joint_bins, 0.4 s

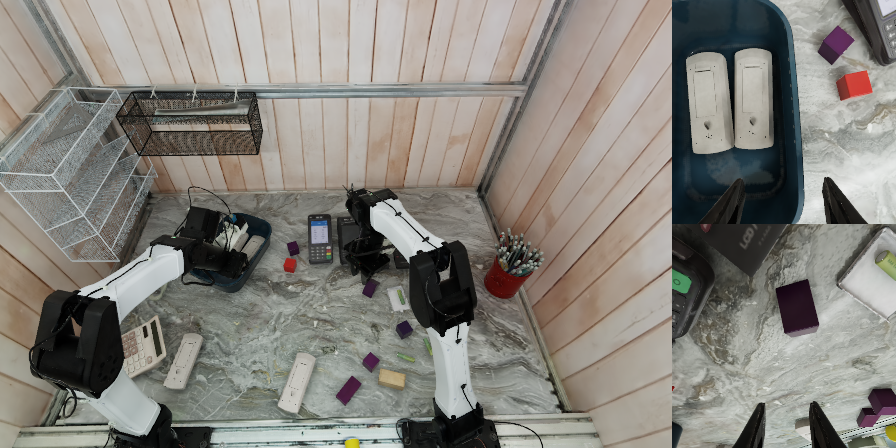R joints 21 122 105 -77 -11 70, 357 -134 87, -14 15 -98, -75 -66 0, 32. L joints -13 96 68 -31 8 11, 399 188 104, 46 -25 -85, -45 -89 2, 56. Camera -138 -68 891, 64 -1 -77, -2 -100 -1

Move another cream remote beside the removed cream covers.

128 128 128 128 128 128 88 102 106 100 138 112 104 150
